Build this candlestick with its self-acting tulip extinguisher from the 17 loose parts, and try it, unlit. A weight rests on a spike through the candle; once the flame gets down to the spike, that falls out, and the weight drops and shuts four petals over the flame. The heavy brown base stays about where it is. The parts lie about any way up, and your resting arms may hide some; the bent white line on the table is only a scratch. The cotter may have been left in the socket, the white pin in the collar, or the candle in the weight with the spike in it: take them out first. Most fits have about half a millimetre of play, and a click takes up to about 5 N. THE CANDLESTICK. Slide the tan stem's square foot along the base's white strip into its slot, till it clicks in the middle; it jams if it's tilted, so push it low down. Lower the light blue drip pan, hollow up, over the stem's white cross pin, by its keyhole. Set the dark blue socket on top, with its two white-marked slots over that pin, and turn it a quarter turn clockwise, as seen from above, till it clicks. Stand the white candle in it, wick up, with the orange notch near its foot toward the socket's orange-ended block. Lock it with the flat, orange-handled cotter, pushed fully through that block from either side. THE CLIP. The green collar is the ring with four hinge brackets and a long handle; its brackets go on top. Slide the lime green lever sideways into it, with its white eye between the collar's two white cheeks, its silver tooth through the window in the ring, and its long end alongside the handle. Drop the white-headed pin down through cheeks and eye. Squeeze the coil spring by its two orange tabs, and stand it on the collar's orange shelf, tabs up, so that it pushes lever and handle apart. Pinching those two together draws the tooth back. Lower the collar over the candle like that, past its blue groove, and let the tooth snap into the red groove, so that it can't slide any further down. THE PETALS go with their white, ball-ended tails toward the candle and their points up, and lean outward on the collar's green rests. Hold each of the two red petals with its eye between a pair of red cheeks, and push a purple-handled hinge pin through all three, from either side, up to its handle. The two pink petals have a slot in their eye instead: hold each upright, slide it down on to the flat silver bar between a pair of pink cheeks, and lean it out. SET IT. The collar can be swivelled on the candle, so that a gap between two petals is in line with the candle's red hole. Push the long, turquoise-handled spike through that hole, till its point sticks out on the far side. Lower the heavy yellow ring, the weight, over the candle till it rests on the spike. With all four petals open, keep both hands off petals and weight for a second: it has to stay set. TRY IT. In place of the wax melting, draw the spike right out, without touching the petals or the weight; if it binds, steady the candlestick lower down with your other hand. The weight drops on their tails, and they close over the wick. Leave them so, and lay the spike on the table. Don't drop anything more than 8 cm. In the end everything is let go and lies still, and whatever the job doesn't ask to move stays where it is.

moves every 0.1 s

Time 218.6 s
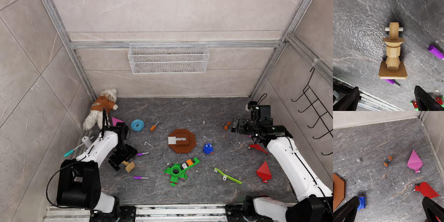C550 R597670373509574567599502485094 L452708337510599489567502574080

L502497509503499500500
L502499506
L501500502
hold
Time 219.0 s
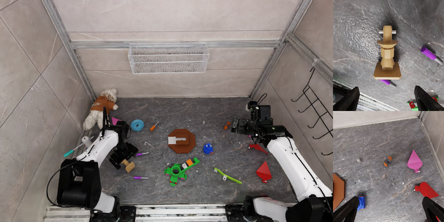C550 R597670373509574567599502485094 L452707339510599491567500574080

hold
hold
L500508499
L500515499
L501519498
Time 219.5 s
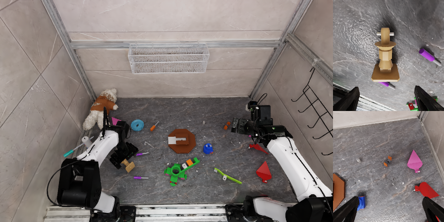C550 R597670373509574567599502485094 L453709340510599492567499574080

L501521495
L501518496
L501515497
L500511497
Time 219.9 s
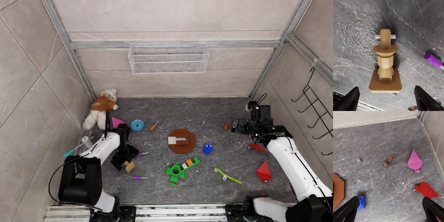C550 R597670373509574567599502485094 L453713339510599492567499574080

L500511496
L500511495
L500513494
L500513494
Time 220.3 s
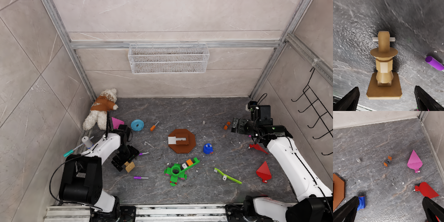C550 R597670373509574567599502485094 L453715340510599492567499574080

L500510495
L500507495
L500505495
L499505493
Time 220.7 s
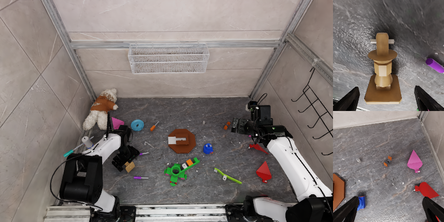C550 R597670373509574567599502485094 L453716340510599493567499574080

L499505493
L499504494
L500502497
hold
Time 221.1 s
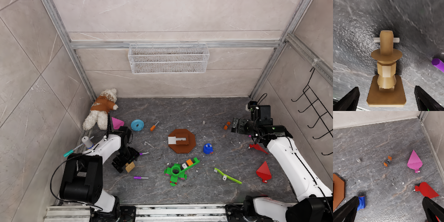C550 R597670373509574567599502485094 L453718338510599491567500574080

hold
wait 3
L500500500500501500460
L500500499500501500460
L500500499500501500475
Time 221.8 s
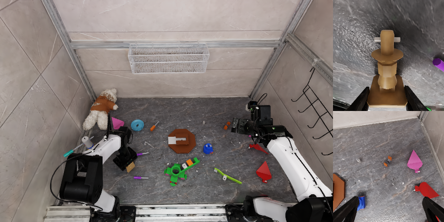C550 R597670373509574567599502485094 L453718338510599491567500574049

L500500500500501500487
L500500500500500500487
L500500499500500500487
R487502498497496505492 L500489499
R474504496494491510492 L500478499
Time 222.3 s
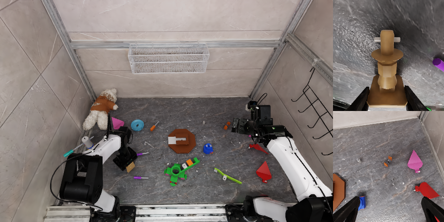C550 R596670373507574566599503486089 L453717338510599490567501574050

R463505494490487515487 L513471501504507498490
R458508490488485518491 L527466505509512495490
R454510487486484519487 L538469507513517494490
R452511484485484519491 L541473508514518492490
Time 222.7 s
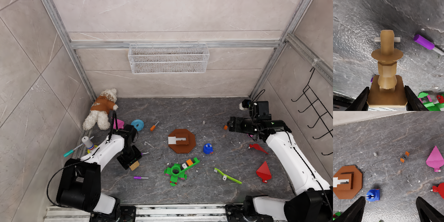C550 R586671373488579560598517498074 L461711338512599495576494565050

R452510483484484520487 L541477509515519492490
R452509483484484520491 L542477513517519491490
R453509482484483520486 L544476516518519490490
R452508481484483520491 L545475518519519490490
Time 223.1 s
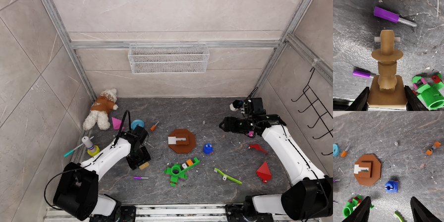C550 R574673372465581547593535509057 L474708337518598501587483546050

R452507480485483520487 L546474519519519490490
R452506480485483520491 L547472520520519489490
R452504480485483520486 L548470520521519488490
R453503481485483520491 L549470520521519487490
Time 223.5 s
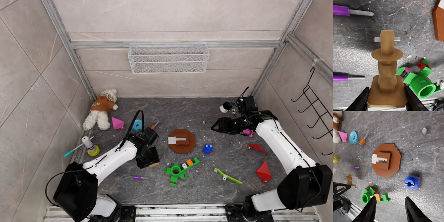C550 R561675370445578531584552516041 L486705338525596508593474525050

R453503481485482520490 L550468521521520487490
R454502480485482520494 L552467521521520487490
R454501479485482520500 L553467522521520487490
R455500479486482520500 L553470520521521487490
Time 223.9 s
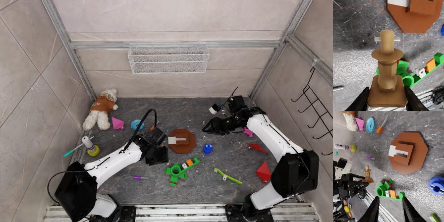C550 R549677367429570512571568520034 L500700340536592515593464501050

R467498481489486515500 L552471520520521487490
R480497484493490511500 L552471519520521487490
R490495486495494507500 L541472519516515489490
R493495487496496504500 L539471518516514489490
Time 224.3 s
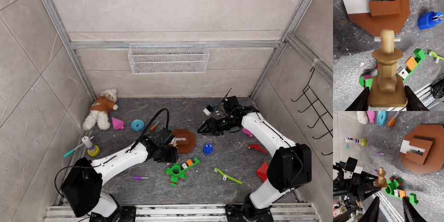C550 R543677366423563504563575522034 L511698342544588518589459480050

R494497488496496503500 L536472517515513489490
R495498489496497502500 L537472515515513489490
R496498490497497502500 L533474514513511490490
R497499493498498501500 L530474514512509490490
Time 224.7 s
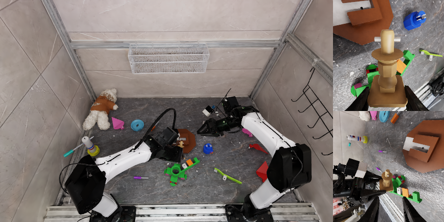C550 R542677364422562501561577521034 L518696343550585518584458467050

R498500496 L527474515511508490490
R499500498 L526475514511507491490
L525475513511507491490
L524475513510507491490
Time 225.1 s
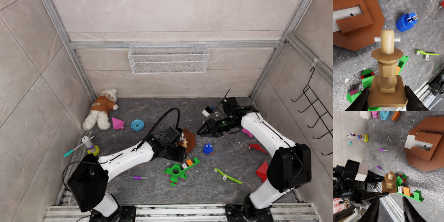C550 R542676363421562499560577521034 L521695344552583518581457461050

L523475513510507491490
L523475513510506491490
L521476512509505491490
L519477512508504491490
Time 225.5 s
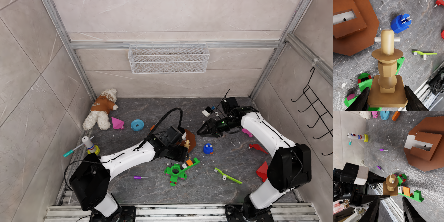C550 R542676363421562499560577521034 L524695344554582518579457456050

L517477512507503492490
L515477512507502492490
L515477512507502492490
L514478511507502492490
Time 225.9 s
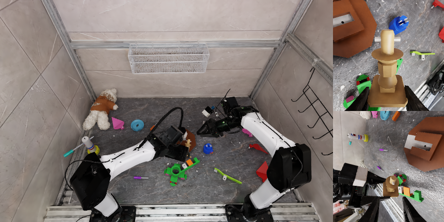C550 R542676363421562499560577521034 L525693345556580519578456455050

L512480510506501493490
L508487507504501495490
L504493504502500498490
L501497502
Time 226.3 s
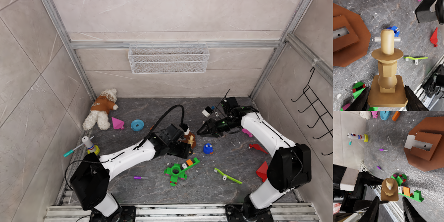C550 R542676363421562499560577521034 L528689347560577521575455452050

hold
hold
L498501500
L498501500
L498501500
L498501500
L498501500
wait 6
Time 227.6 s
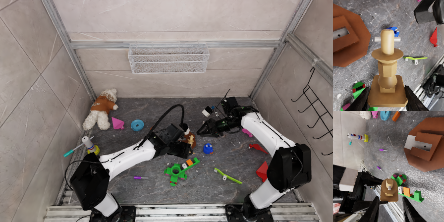C550 R542676363421562499560577521034 L528689347560577521575455452050

hold
hold
R495504499
R490508499
R485512498
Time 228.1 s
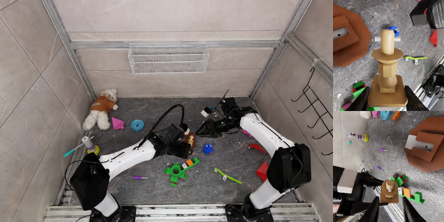C550 R540678363421562499560577522034 L528689347560577521575455452050

R484512499498501500500
R489508501
R491506503
R493508503
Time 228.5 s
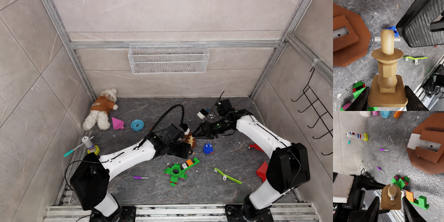C550 R536680362421561498560577522034 L528689347560577521575455452050

R492509502
R494508502
R495508502
R495509502
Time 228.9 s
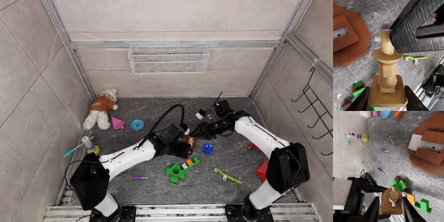C550 R534681362421561499560577522034 L528689347560577521575455452050

R493510501
R493510501
R495509502
R498508503
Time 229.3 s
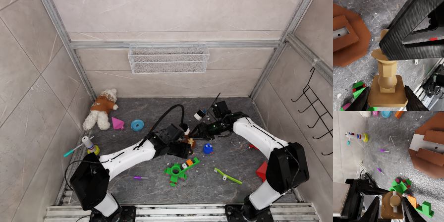C550 R532682362421561499560577522034 L528689347560577521575455452050

R499507502
R500508502
R500508501
R500508501
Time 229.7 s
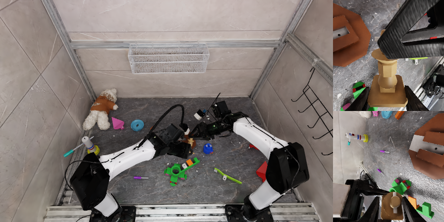C550 R532682362421561500560577522033 L528689347560577521575455452050

R500507501
R500507501
R500505501
R500503500
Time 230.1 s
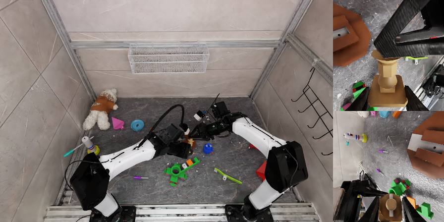C550 R532683362421562499560577520033 L528689347560577521575455452050

hold
hold
hold
R500500500501500500467
R500500500501500500467
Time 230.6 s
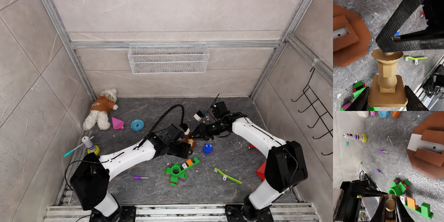C550 R532684362421562499560577520014 L528689347560577521575455452050

R500500500500500500487
R500499500501500500488
R500499500500500500488
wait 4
L501500500501500500516
L501500500500500500516
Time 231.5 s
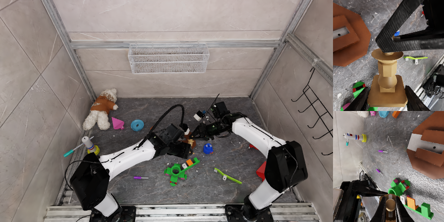C550 R532684362421562499561577520014 L528689347560577521575455452058

L500500500500500500512
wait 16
L494494499
L488487497
L477479496501498500500
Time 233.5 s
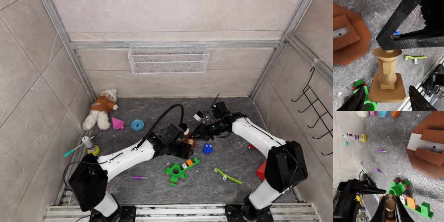C550 R532684362421562499560577520014 L527687346560577522575455452064

L469473495501497500500
L461481501501493502500
L456495505500490504500
L453508508499487506500
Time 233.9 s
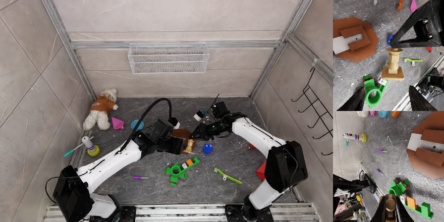C550 R532684362421562499560577520013 L516677348561574530578454457064

L464515504498491507500
R496501503505497500490 L465515506498490507500
R493503505509494501490 L463512509499488506500
R490505508514491501490 L455513511499485506500
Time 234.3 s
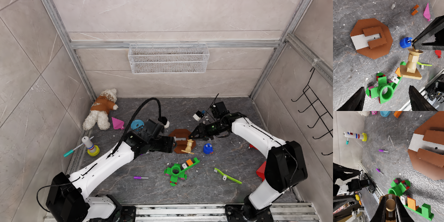C550 R531684362421562499559577524013 L505679352554576537584457467064

R492505509512493501490 L464511508499488505500
R492506511513492501490 L465511508499488505500
R491506512515491502490 L463512509499487505500
R489507514517490502490 L456513511499485505500
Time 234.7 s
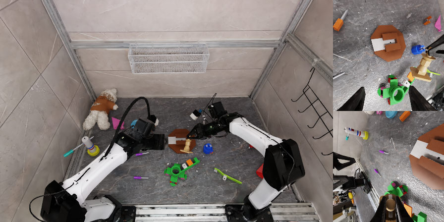C550 R529685364421561499556574536013 L493679356546576545589460478064

R491505511514492502490 L466511508498488504500
R491505511514492502490 L467510507499488504500
R490504512515491502490 L464511508499487504500
R488506513517489502490 L457512510499485504500
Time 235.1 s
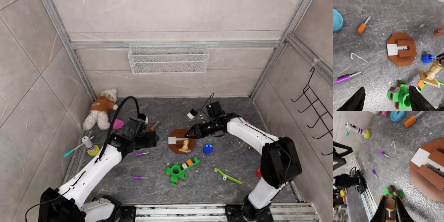C550 R526686366420560500552570549013 L482680359538577552592462490064

R490505511514492502490 L465510508499488504500
R491505511514492502490 L467510508499488504500
R490504511516491502490 L465510508499487504500
R488506512517490502490 L458511511499485504500
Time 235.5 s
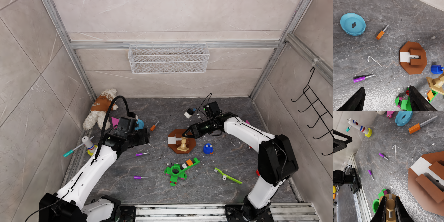C550 R523687368419558500546565560013 L471680363528577558593464502064

R491506510514492502490 L466510508499488504500
R491505511514491502490 L468509508500488504500
R490505512515491502490 L465509510500488504500
R488506513517490502490 L458508513501485504500
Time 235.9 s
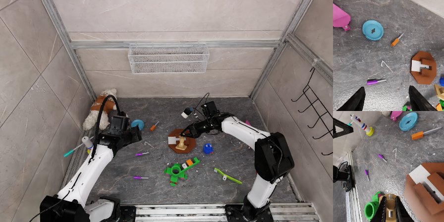C550 R521688370418557500540558571013 L460681366518577561593466515064

R490506510514492502490 L467507511501488503500
R489506511517490503490 L470508511500490503500
R486506515520488503490 L469510511500489503500
R483507517524485504490 L477511509499492503500
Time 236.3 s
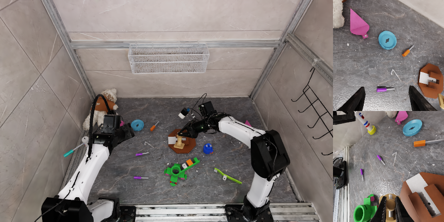C550 R517690373417556500532548582013 L449681369508576565591467527064

R481508517525484504490 L485510506499495503500
R482508516526483504490 L495510503498498502500
R482507516527483504490 L498510502
R482507517527483504490 L498510501
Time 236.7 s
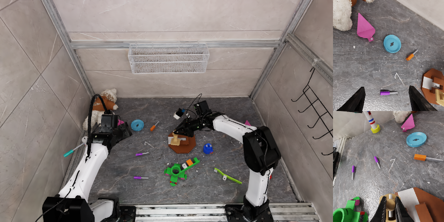C550 R512692377415553498516529594013 L447681370505576565590468529064

R482508516527484504490 L498510501
R487507512520488503490 L499508501
R491510508515491502490 L499506500
R494511506511494502490 L500503500
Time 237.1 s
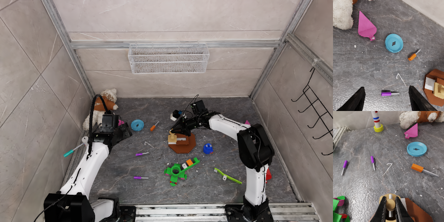C550 R508694380414551498505513599013 L446683371504577564590470530064

R495513506509495502490 L500502499
R495514505508496501490
R496515504507496501490
R496515504506497501490
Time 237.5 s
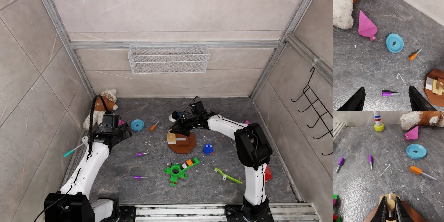C550 R507696381414550498501507600013 L446683370504577564590470531064

R496516504505497501490
R497514503504497500490
R498512501503498500490
R499508501
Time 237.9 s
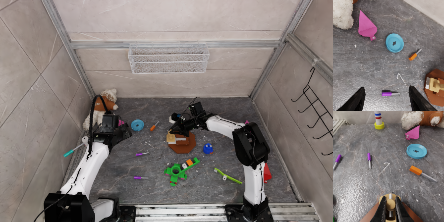C550 R506698381414550497499504600013 L446683370504577564590470531064

R499506502
R499506501
R500506501
R500507501
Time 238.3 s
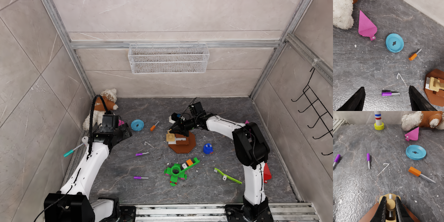C550 R506698382413550498499502600013 L446683370504577564590470531064

R500507500
R501506499
R501504498
R501503498
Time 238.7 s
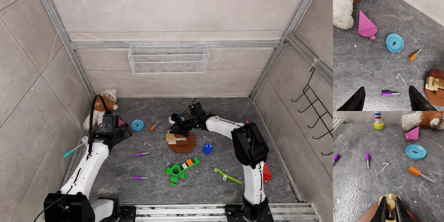C550 R506699382413550498498502600013 L446683370504577564590470531064

R501502498
hold
hold
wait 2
R501504499
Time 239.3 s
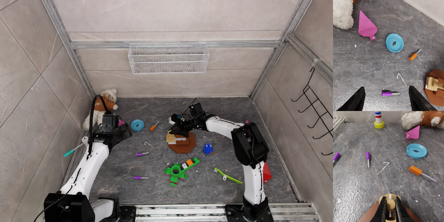C550 R506700381413550498498502600013 L446683370504577564590470531064

R501506499
R501509498
R500507500
R501507501
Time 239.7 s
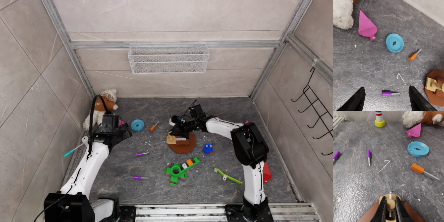C550 R507702381414550497498503600013 L446683370504577564590470531064

R503507502
R505508502
R504507503
R504505503
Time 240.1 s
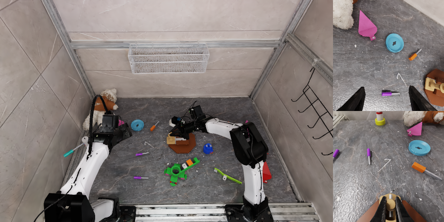C550 R507704380414550497498502600013 L446683370504577564590470531064

R503502503
R502501502
R502501502
R502501502
R502501502
R502501502
R502501502
R502501502
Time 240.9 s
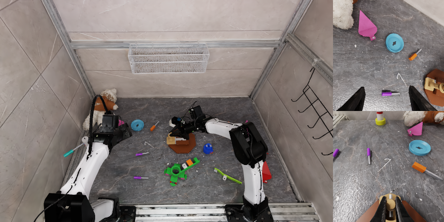C550 R507704380413550497497502600013 L446683370504577564590470531064

R502500502
hold
hold
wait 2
R500500500500500500514
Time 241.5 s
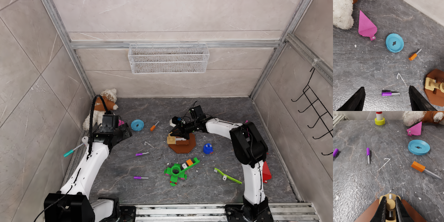C550 R507704381413550497498502600014 L446683370504577564590470531064

R500500500500500500514
R500500500500500500512
hold
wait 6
R507495500 L508504502500508502495
